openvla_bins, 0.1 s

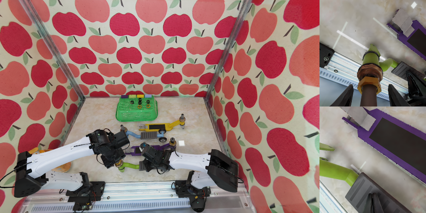R -85 342 798, -50 40 77, 73 -29 62, 0. L -227 294 706, 5 66 75, 79 -49 38, 51. Camera 879, 2 -66 -75

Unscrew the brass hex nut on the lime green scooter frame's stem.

128 128 128 128 128 128 0 128 128 128 130 158 162 148
